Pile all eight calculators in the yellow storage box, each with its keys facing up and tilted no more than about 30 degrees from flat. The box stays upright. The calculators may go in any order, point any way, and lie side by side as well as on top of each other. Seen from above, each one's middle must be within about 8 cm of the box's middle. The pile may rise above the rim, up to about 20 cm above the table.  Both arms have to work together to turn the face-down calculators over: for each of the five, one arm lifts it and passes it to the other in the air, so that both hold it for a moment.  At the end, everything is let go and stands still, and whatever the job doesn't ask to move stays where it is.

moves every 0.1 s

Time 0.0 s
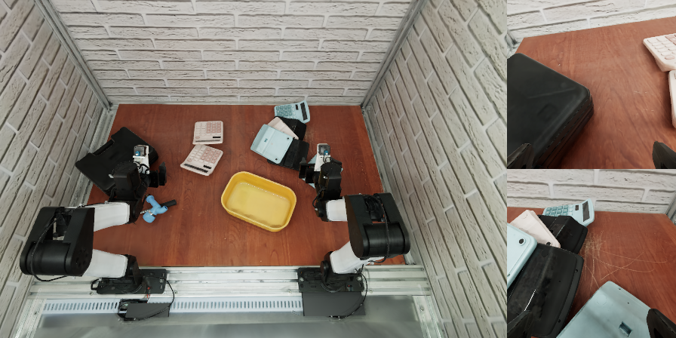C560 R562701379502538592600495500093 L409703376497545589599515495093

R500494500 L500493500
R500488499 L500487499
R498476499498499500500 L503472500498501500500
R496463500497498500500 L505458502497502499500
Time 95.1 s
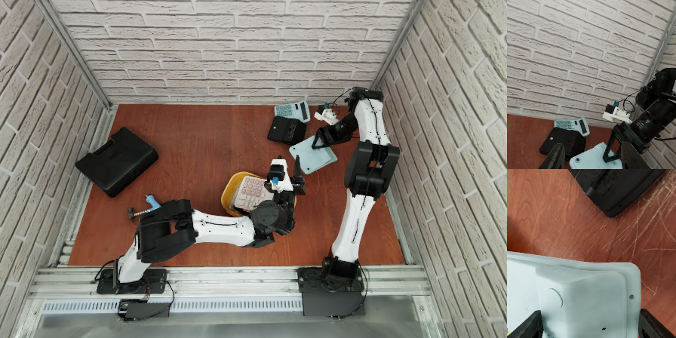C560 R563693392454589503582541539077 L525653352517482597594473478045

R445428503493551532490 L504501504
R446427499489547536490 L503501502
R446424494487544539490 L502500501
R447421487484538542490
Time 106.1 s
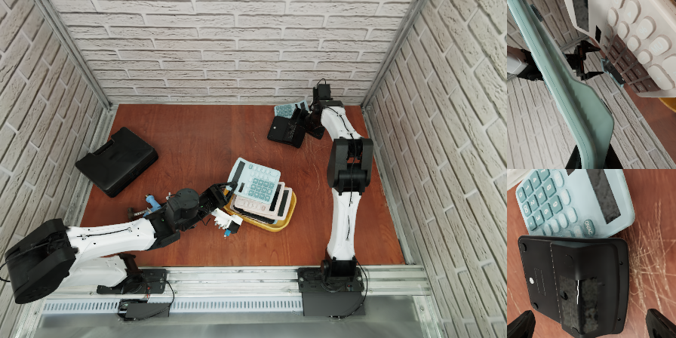C560 R553708421476588541588537471092 L489679343568525569452587516015

hold
hold
hold
R500504502 L500503498499498500490
R500508503500499499500 L500505495499495500490
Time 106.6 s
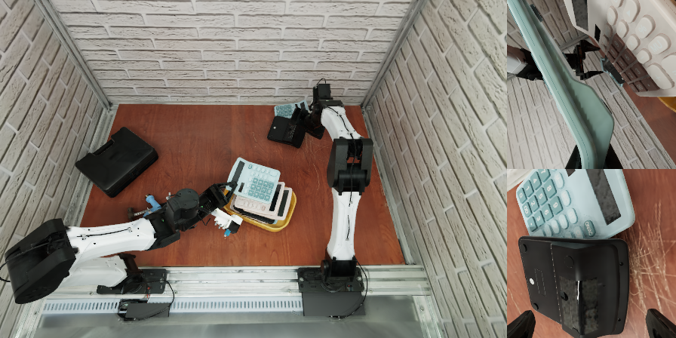C560 R553709421476588540588537471092 L489680343567525570452586515015

R500515507 L500514492499492500490
R499520511501499499500 L500521491499491500490
R497521515 L499528495499491501490
R495520517503498499500 L497531500499492501490
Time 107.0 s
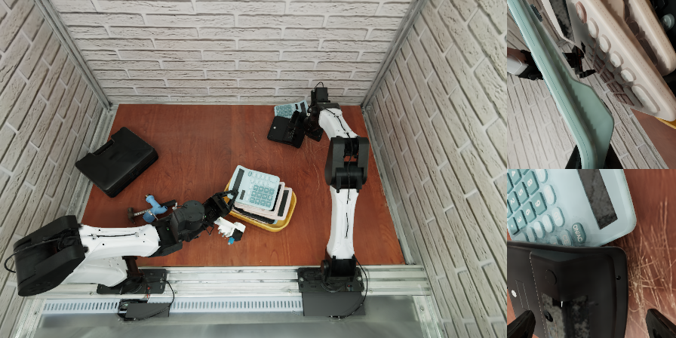C560 R553716423477589538588536470092 L490687339563527573450586511015

R492513516504498500500 L497522503500494500490
R490508515504498500500 L499513503500496498490
R491507510503499500500 L501504502501498497490
R491507507 L502504501
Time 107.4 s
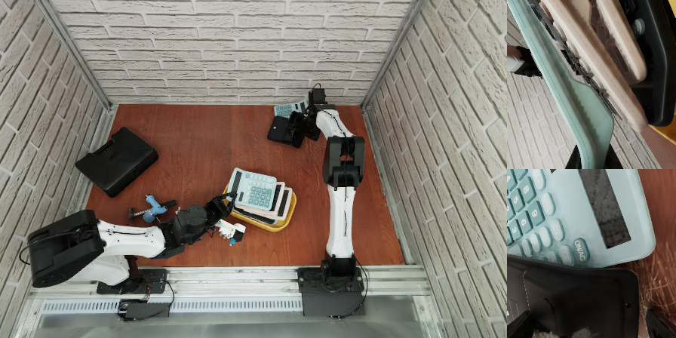C560 R552719427476588540589537472092 L489690340560526575450586510015

R493504505 L501503499500500500514
R495503504 L501502498500500500514
R496503503501500500468 L498500493499500501516
R496504502501500500468 L494501489498500502505
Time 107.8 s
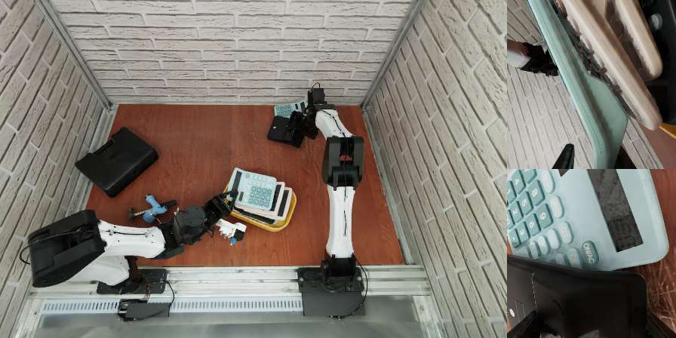C560 R551719428475588541589538473081 L489688339561522576454588511030

R499506499500500499480 L487500481498501503500
R501507499500500499480 L481503477497500505500
R501507498499500499480 L481499476495499504500
R501507498 L484494478492498502500
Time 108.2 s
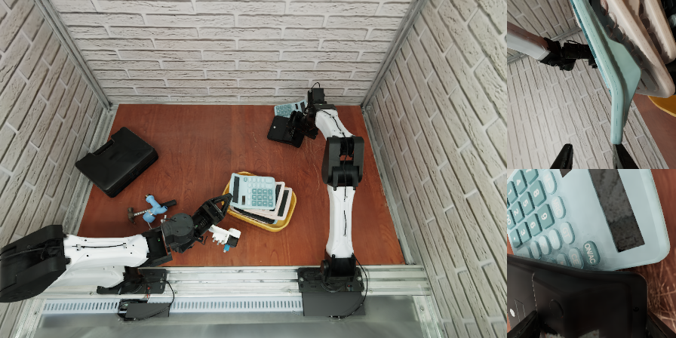C560 R551718428475588542589538473081 L485679332563516576461591513032

R501501498 L494479486486495493500
R501495498 L503468494481494486500
R501481497 L516453503476492477500
R501468496500501500490 L523446507473491470500
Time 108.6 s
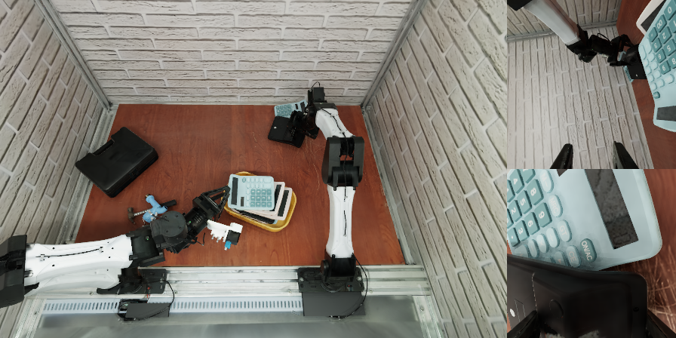C560 R551717427477589540589536472081 L486660330563510577486599499032

R496454488500502507490 L527452509470491465500
R491442479500503514490 L530461509468491462500
R481427461500506526490 L531477510467490461513
R473416447500508537490 L532484511468490459513
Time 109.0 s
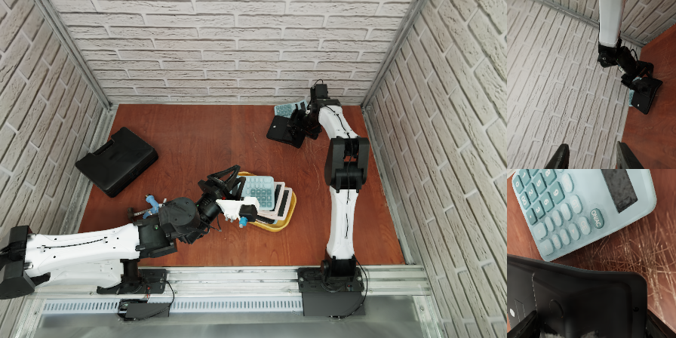C560 R549709419468588535584543467081 L495641333560503580531591473041

R468413436500511545490 L532498512469489457507
R464415436500512550490 L532506512470489454500
R460419437500512553490 L532519512470489452500
R458420438500511555490 L532526512471488450500
